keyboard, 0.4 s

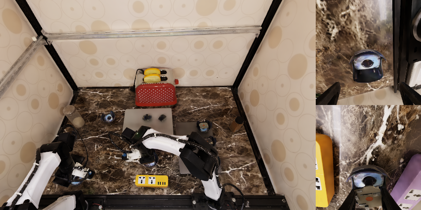R -80 842 307, 1 100 2, -16 -2 99, 38. L -431 817 225, -17 98 -9, -24 -13 -96, 92. Camera 903, -3 79 61, 100 3 0

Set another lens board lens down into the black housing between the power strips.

R> d1 f7 x11
